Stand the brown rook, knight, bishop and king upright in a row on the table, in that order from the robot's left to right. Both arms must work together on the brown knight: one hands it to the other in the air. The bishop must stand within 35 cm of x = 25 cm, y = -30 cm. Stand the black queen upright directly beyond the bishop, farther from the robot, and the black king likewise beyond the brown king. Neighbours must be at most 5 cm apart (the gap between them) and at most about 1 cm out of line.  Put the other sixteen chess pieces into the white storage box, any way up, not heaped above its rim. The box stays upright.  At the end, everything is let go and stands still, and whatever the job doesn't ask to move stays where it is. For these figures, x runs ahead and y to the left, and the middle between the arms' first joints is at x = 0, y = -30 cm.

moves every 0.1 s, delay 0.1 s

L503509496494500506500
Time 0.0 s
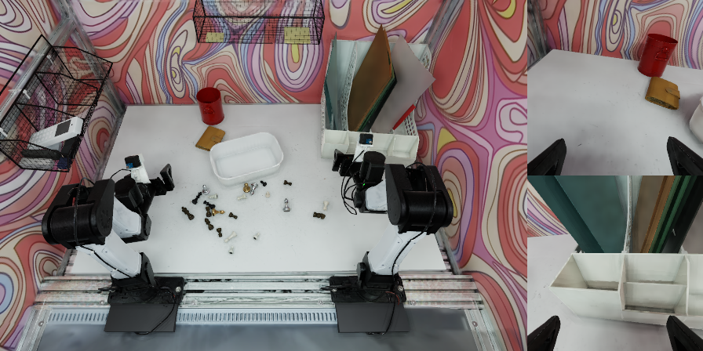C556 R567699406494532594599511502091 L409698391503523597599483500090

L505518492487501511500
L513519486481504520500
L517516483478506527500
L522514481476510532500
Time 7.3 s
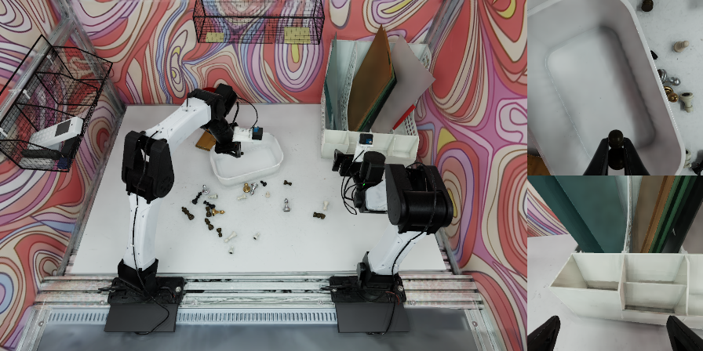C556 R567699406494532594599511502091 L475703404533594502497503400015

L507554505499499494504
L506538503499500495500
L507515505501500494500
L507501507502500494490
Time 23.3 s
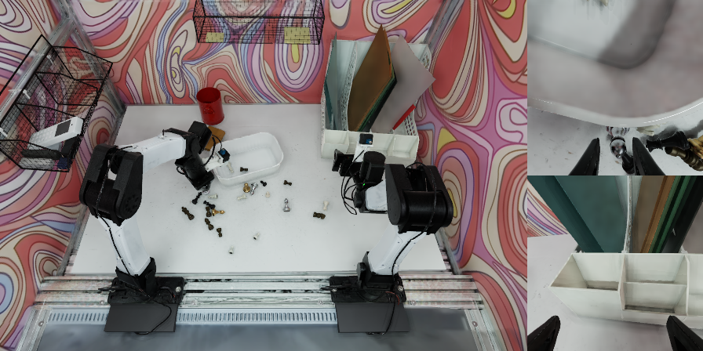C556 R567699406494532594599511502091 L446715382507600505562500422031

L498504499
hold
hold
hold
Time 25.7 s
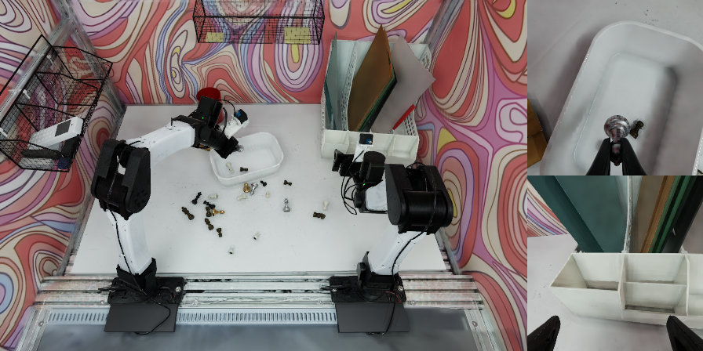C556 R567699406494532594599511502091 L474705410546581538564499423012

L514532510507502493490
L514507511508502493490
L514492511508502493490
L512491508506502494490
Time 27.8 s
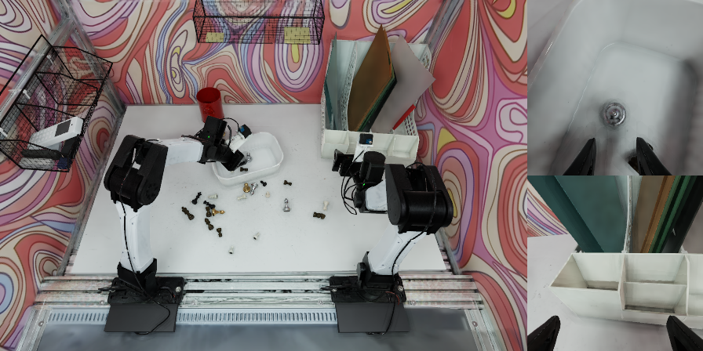C556 R567699406494532594599511502091 L477714409549579537563497422037

L521437455491493512500
L529438441490493515500
L533456433489492516500
L531474431489491518500
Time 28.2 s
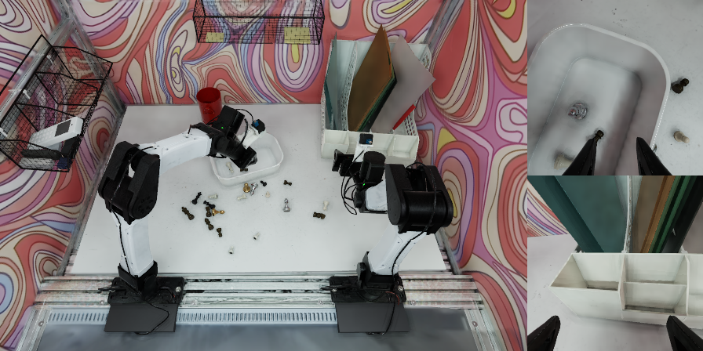C556 R567699406494532594599511502091 L491696395542585532563497423037

L521505446491492515500
L513525464495493511500
L500544483498494508500
L491557495499494507500
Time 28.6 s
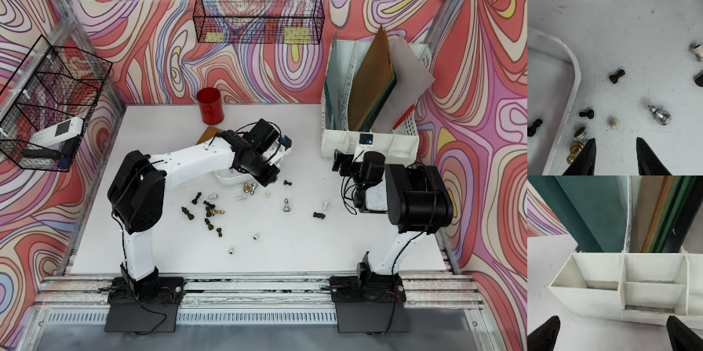C556 R567699406494532594599511502091 L501700378534591525564497423037

L491552501500496505500
L495538505502497503500
L498523508504497501500
L498517508504498501500
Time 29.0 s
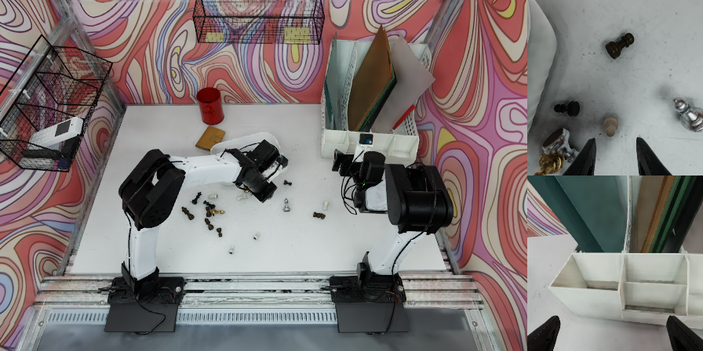C556 R567699406494532594599511502091 L498716376529593522566497425037

L499512507503498501500
L500510507502498502500
L499505506502498502500
L498502505502498503500
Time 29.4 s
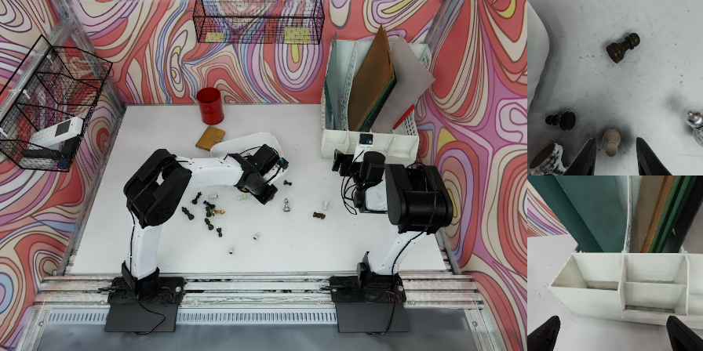C556 R567699406494532594599511502091 L499720376529593523567497425037

L498498505502499502500
L498497505502499502500
L498497505502499502500
L498497505502499502500
L498497504502499502500
L498498503
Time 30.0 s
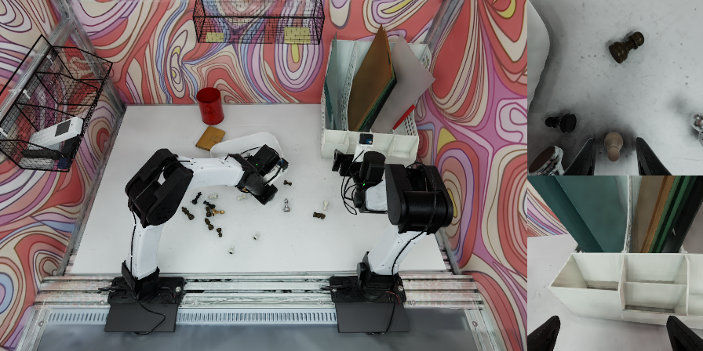C556 R567699406494532594599511502091 L499720377528593524567499426037

L498499501
hold
hold
hold
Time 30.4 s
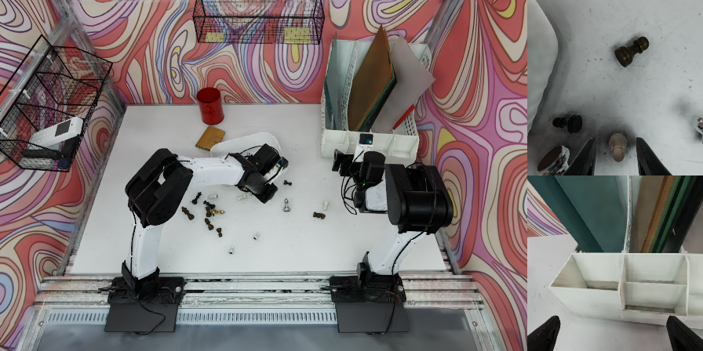C556 R567699406494532594599511502091 L499719378527593525568500426037

hold
hold
hold
hold
L501500500500500500468
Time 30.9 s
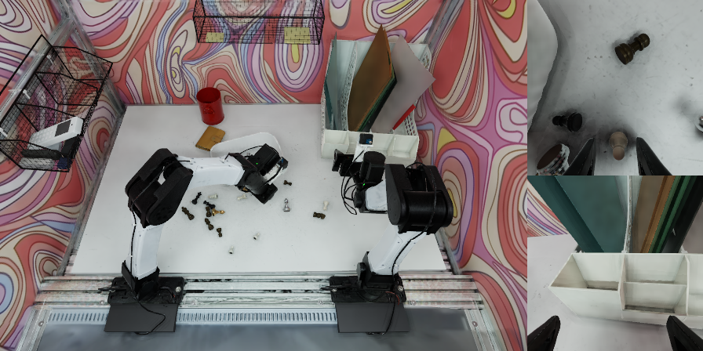C556 R567699406494532594599511502091 L498720378527593525568500426037

L501499500500500500468
L500500499500500500484
L498501497499500501500
L495490495498501502500
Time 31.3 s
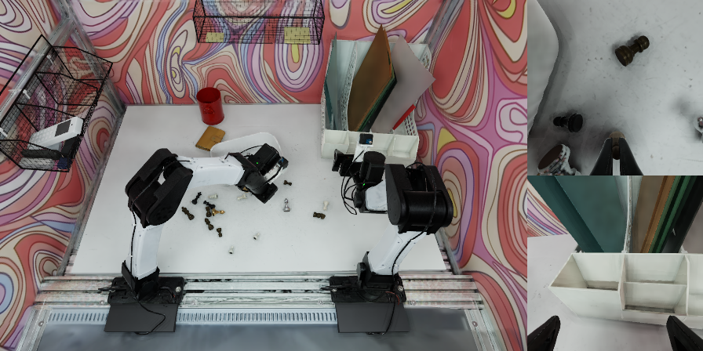C556 R567699406494532594599511502091 L499719378527593525568500426008

L493477492496501503500
L495448495497503502500
L498421499499505499500
L502407515504512492500
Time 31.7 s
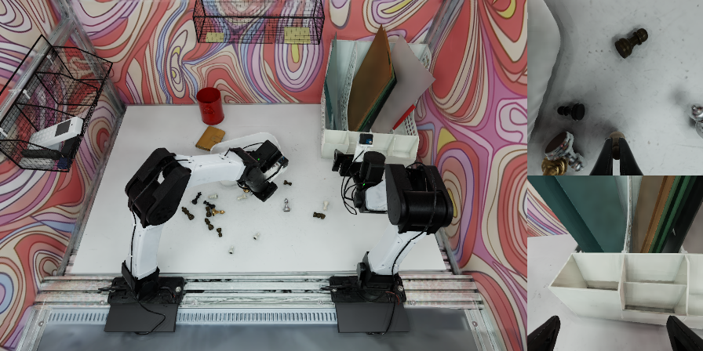C556 R567699406494532594599511502091 L498712378523595521567501426008

L503404527507518486500
L498436550510525481500
L493468567513531478500
L491509571515531479500
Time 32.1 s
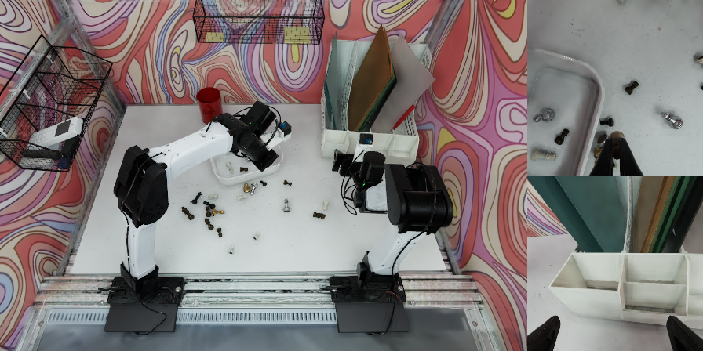C556 R567699406494532594599511502091 L498686394543586526554499416008

L496536573516531480500
L504557550513524484500
L509564532511518487500
L512549510508512491500
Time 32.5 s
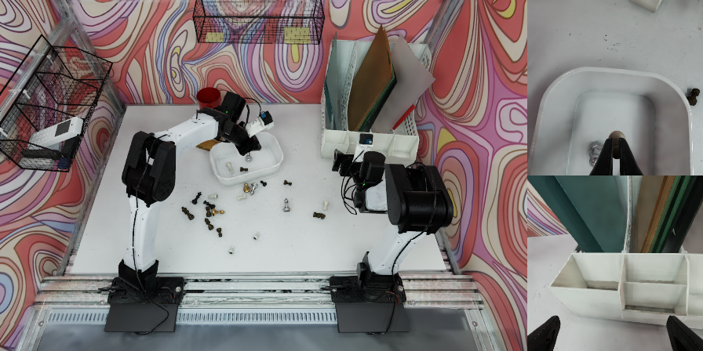C556 R567699406494532594599511502091 L492707414556579523539498408008

L510537501505509493500
L508515501504506494500
L507502502504504494500
L506497502503503495500
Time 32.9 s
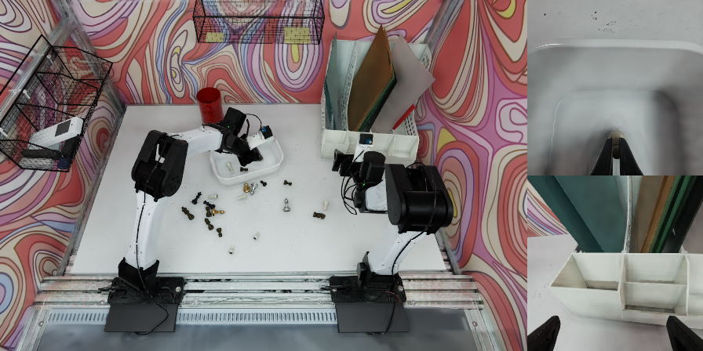C556 R567699406494532594599511502091 L493717414559578522535500406008

L504498500502503495500
L504499498501503496500
L503499497501503496500
L503500497500503497500
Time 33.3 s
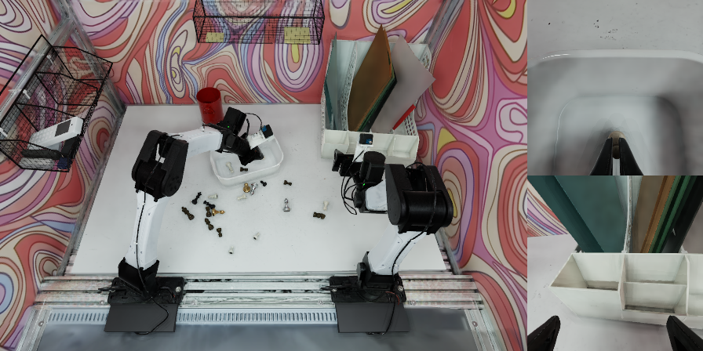C556 R567699406494532594599511502091 L494716414561576522534500406008

L501499498
L501498500
hold
hold
